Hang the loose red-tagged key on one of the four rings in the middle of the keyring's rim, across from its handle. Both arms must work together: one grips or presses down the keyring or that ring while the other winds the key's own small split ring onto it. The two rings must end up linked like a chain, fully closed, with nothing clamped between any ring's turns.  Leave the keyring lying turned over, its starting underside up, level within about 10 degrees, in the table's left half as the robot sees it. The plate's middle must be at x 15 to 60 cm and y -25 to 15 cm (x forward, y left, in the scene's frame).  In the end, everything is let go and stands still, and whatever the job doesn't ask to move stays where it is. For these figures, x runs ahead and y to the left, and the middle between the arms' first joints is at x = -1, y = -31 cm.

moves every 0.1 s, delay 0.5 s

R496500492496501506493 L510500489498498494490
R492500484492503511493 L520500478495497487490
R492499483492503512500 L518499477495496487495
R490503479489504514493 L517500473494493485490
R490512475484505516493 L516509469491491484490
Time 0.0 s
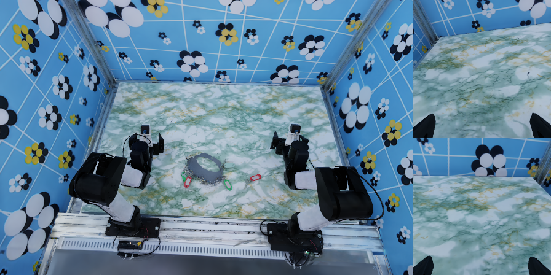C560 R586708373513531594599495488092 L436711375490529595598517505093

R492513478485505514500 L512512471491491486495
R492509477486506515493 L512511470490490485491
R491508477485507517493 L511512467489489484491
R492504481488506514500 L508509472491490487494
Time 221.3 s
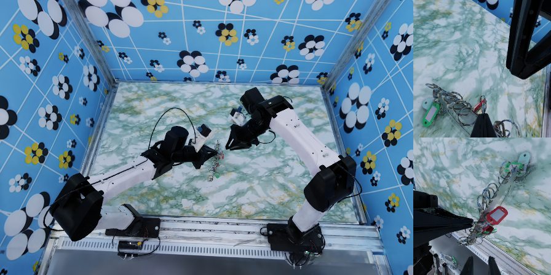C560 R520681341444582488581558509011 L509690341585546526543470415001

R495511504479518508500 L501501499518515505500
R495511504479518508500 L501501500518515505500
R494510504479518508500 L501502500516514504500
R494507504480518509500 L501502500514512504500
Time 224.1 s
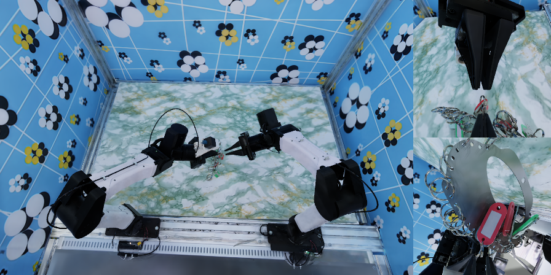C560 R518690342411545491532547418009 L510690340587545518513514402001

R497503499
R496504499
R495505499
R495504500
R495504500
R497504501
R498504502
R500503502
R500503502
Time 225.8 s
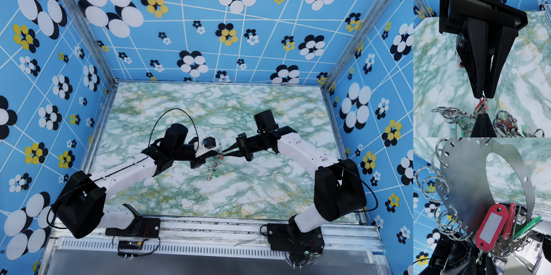C560 R515691341411544490532547418009 L510690340587545518513514402001

hold
hold
hold
hold
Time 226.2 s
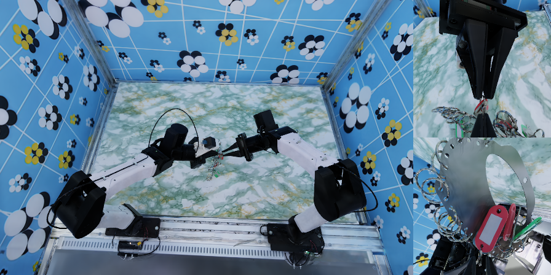C560 R515691341411545491532547418009 L510690340587545518513514402001

R500499500500500501495
R500499500500500501495
hold
hold
hold
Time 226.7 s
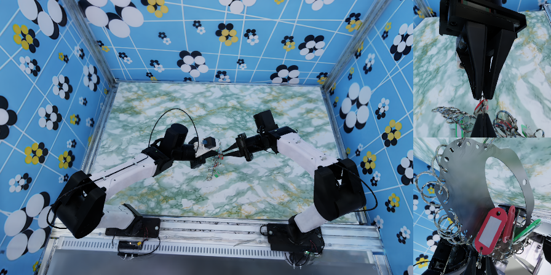C560 R515692341411545491532547418006 L510690340587545518513514402001

hold
R501499499498499502500
R501499499497498504500
R501499499501494507500
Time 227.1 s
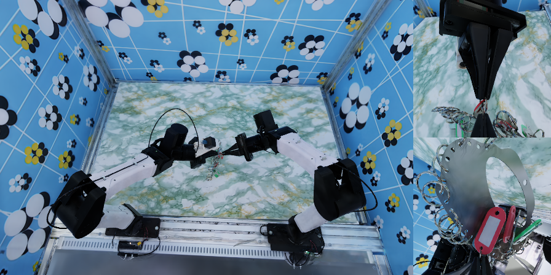C560 R515692342411545491532547418002 L509690340587545518513514402001

R501499499505490509500
R501497499509487509500
R501495499511485508500 L501498501
R502494499514485506500 L501497500
R503494499515486504500 L501497500
R503493498517487501500 L501497500
R503493498517489498500 L501498500
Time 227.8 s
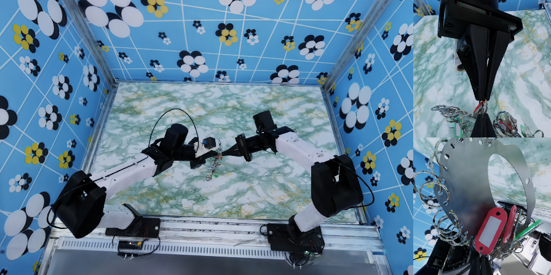C560 R515693341409539484536553423002 L509691340587546518513513402001

R503493498518490496500
R504495500519490494500
R503496499519490493500 L500501498
R502496498519489492500 L500501498
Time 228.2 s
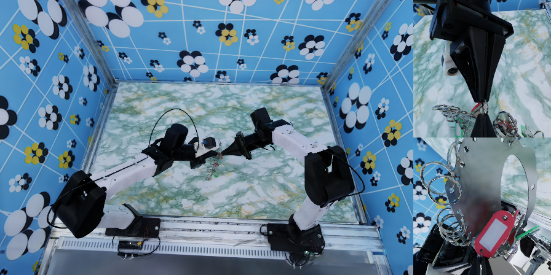C560 R514692342411539478544564437002 L509690340587545519514514402001

R501497498519489492500 L500502498
R502496499519488491500 L499502498
R502495499519488491500 L499502498
R502495499519488491500 L499501498
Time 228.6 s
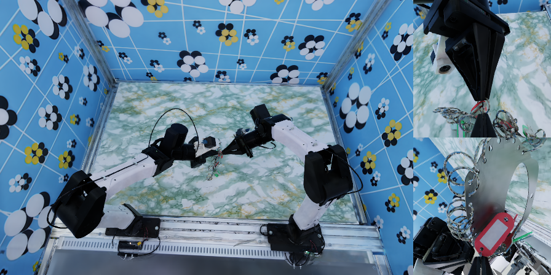C560 R515691342415547478552571452002 L510689340587545519514515402001

R503496498518488491500 L500502498
R503496498518488490500 L499502498
R503495499518487490500 L499501499
R503494499518486490500
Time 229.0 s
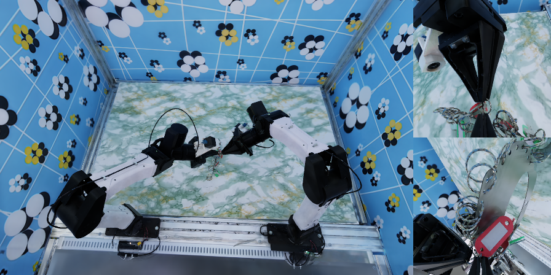C560 R514690342421557478561573470002 L510689340587545519514515402001

R503494499518486490500 L499501499
R504496499517486490500 L500501498
R504497498516487489500 L500501498
R504497498515487489500
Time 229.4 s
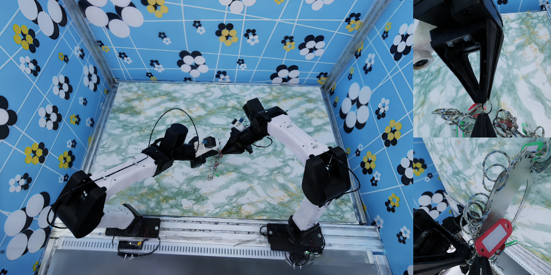C560 R514690341428566479569571486002 L510690340587545519514515402001

R503496499511491489500
R503496500508496489500
R504497500505498491500
R505498500503500493500
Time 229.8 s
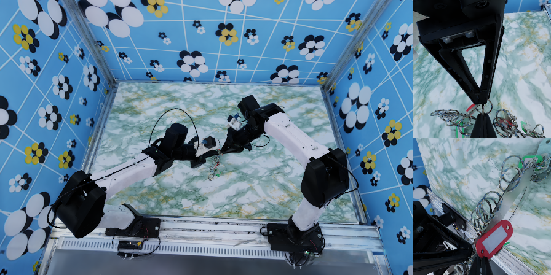C560 R514689341438576483576564508002 L510690340587545519514515402001

R504498501501500495500
R503497501501500497500
R502496501
R502495501
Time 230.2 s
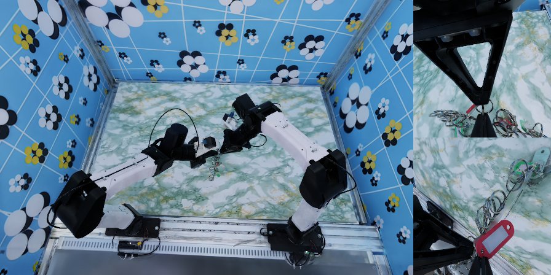C560 R513689340445582485580557517002 L509690340587545519514514402001

R501496501
R500498500
R500500499
hold
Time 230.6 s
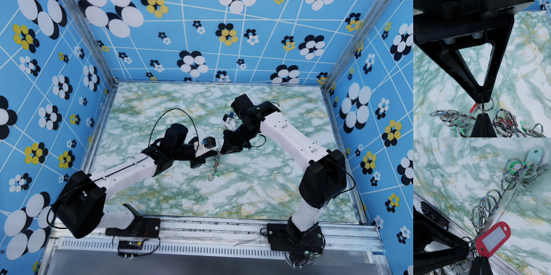C560 R514689340447583485582555517002 L509690340587545519514514402001

hold
hold
hold
hold
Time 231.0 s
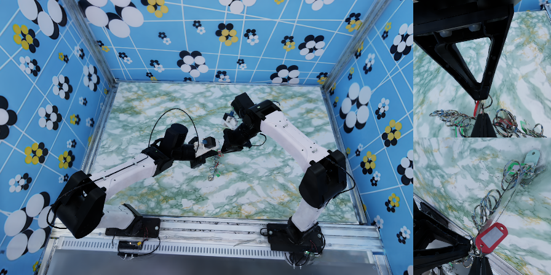C560 R514688341448584486582554517002 L509690340587545519514514402001

R500500501504503503500 L500500500498499499500
R501500501508506506500 L500501500497498499500
R501500499511508509500 L500501500496497499500
R501494501514510512500 L500500501496497498500
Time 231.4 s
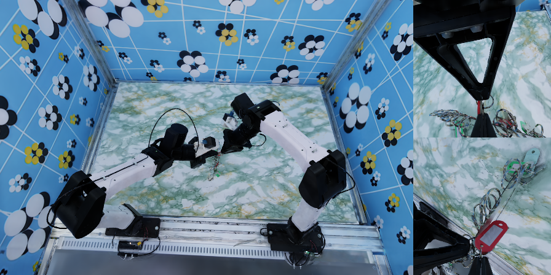C560 R514688340448584486583554517002 L509690340587545519514514402001

R500493503514511514500 L500498502497496498500
R499494505513512515500 L500499503497496498500
R499495505512513516500 L499499504497495499500
R498494506512513517500 L499499505497495499500
R498493507512514519500 L499498505498495499500
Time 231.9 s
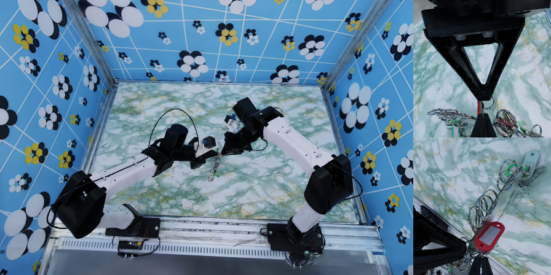C560 R515690339443582495580557517002 L510690339587545518515510402001

R499493508511515520500 L499498505498495499500
R499492508510516520500 L499498505498495499500
R499491509509517521500 L498498506497494499500
R499491510509518521500 L498498507497493499500
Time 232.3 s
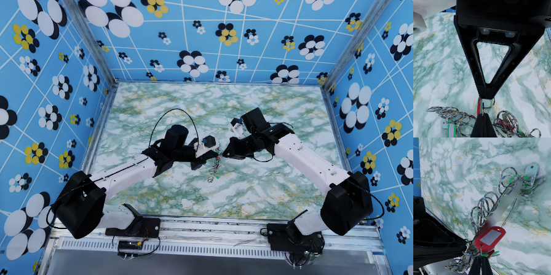C560 R516691338433574510574565516002 L510690339588545517517505402001

R499491511509519521500 L498498507497493498500
R499490511508521521500 L498497507497493498500
R500488512507522522500 L499495508497492498500
R501486513507524522500 L500493509497492498500
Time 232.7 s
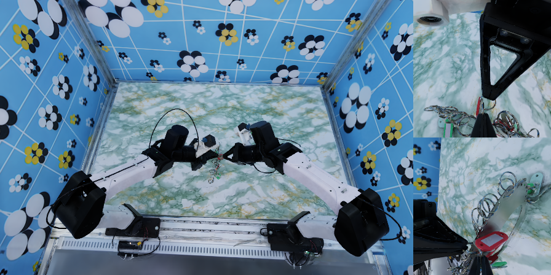C560 R516691337424561524564576512002 L510690338587545517518501402001

R502485513506525523500 L500491509498492497500
R503484513504526523500 L500491509498493497500
R504483513503527524500 L501489509498493496500
R505483512502527524500 L501488508498493496500
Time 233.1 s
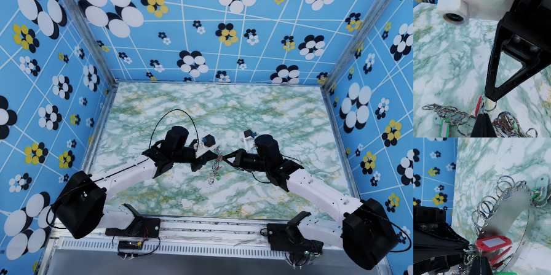C560 R515693337420545540551586505002 L509692338587547517522495402001

R506483512501528525500 L502488508499494496500
R508484512499527525500 L502489508500495496500
R510484511497525525500 L502490508500495497500
R511484511494520525500 L502490507500495497500
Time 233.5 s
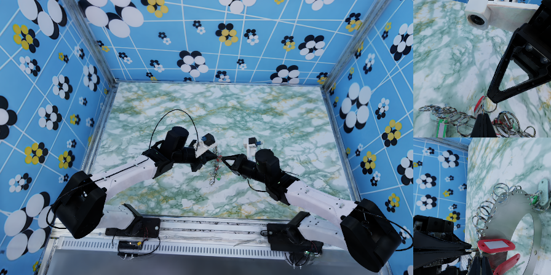C560 R514694337424532557537593497002 L509693338586548519526490404001

R511485510493515526500 L502490507500495497500
R510485508492511527500 L502490507500495497500
R508486505492507527500 L502491507500495497500
R508485504495505521500 L502491506501496497500
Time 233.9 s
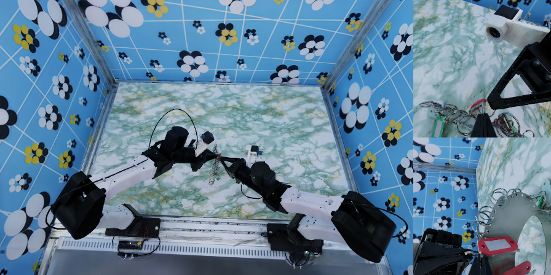C560 R513695338432524569522597488002 L509692339585548520530485406001

R507485503499504516500 L502491506502497498500
R506485502501503511500 L502492506503498498500
R506486502503503509500 L502493506504498498500
R506486502503503507500 L503493506504498499500
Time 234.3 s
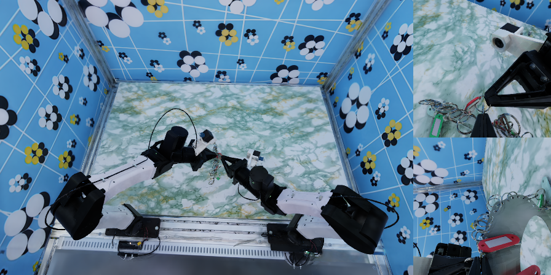C560 R514695339435518574500597476002 L508692339585548521533481408001

R507487502504503506500 L502494505504499499500
R506488502503502505500 L502496504
R505489502503502505500 L501496503
R503491502503502503500 L501497503
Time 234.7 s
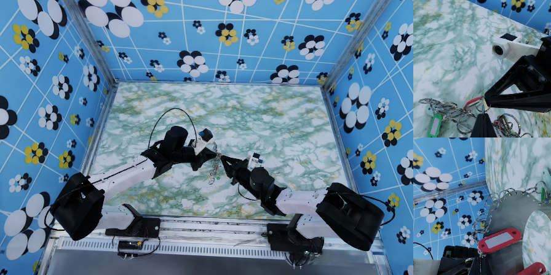C560 R514694339435517574494596473002 L508691339585547522534480408001

R502494501502501502500 L500498502
R501496501
R500497500
R500498500
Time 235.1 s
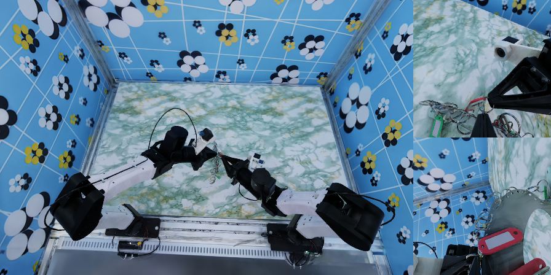C560 R515693339435513575490596474002 L509690340586546523535482408001

hold
hold
hold
hold
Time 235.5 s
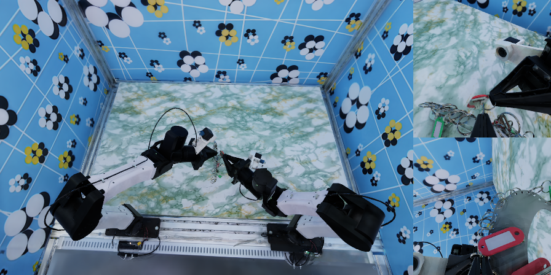C560 R516692340436511576488596476002 L509690340586545524535482408001

hold
L500502499
L500502499
R500501500500500500511 L499502499
R500501500500500500511 L499502500
R500501500500500500507 L499502499
hold
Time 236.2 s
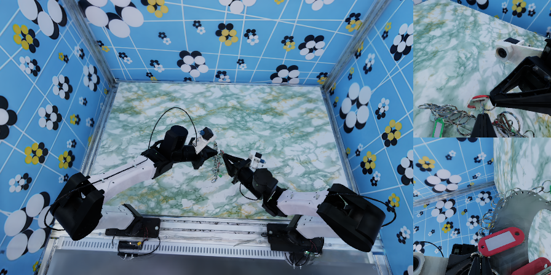C560 R516691340436510576487596476002 L509689341586545524535483408001

hold
hold
R503502497
R505501494
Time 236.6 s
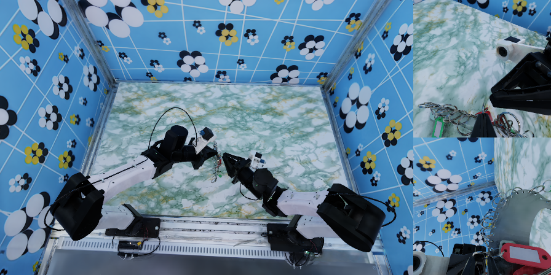C560 R516691340436510576487596477012 L509690340586546524535483408001

R507500492
R507498492
R506501493
R505505493498500497500
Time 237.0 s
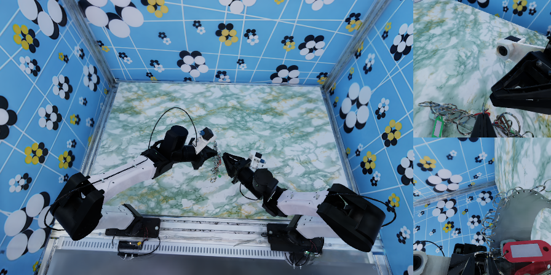C560 R517691339436510576487596476012 L509690340586546524535483408001

R505506493498500497500
R505507493498500497500
R502508494498499497500
R500508495498499497500
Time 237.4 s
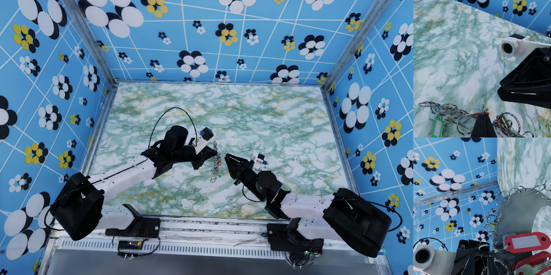C560 R519689337436507576485596478012 L509690340586546524535483408001

R498507496498499497500
R498506496498499497500
R498506497498499497500
R498505497498499497500
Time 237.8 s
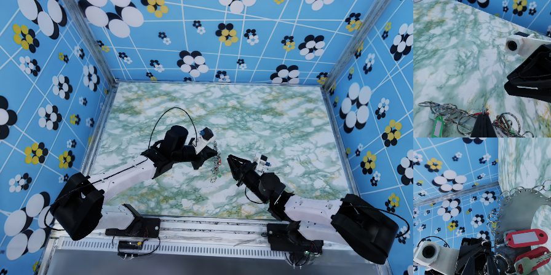C560 R521689336437507577485596478012 L509690340586546524535483408001

R498504498
R499502499
R499500500
R499498500
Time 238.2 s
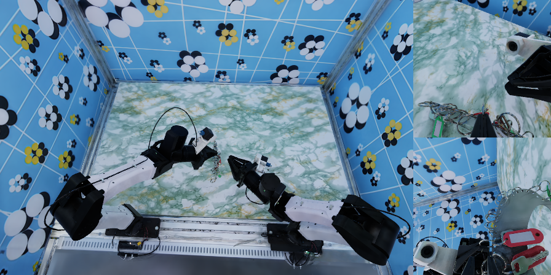C560 R521690336437508577486596478012 L509690340586546524535483408001

R499497501
R499496501
R499496501
R499496501
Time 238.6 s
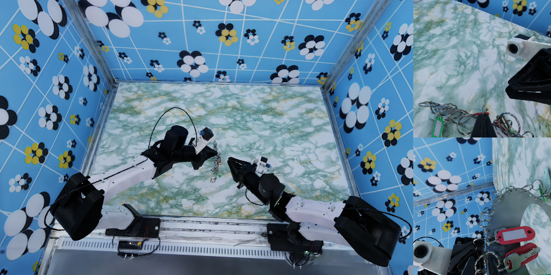C560 R521691335436512576488596476012 L509690340586546524535483408001

R499496501
R499496501
R499496501
R499497501
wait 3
R512494502501500501510 L493501514500497501500
